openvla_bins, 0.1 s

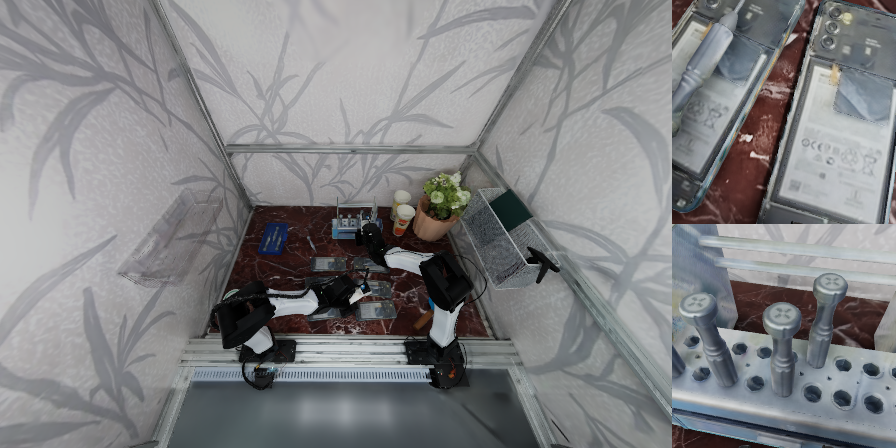R 121 25 960, -17 -41 90, 98 -15 12, 30. L 83 321 828, 62 35 71, 33 70 -63, 4. Camera 895, 0 -63 -77

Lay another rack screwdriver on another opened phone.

126 125 133 128 128 128 81 128 130 131 128 129 127 10
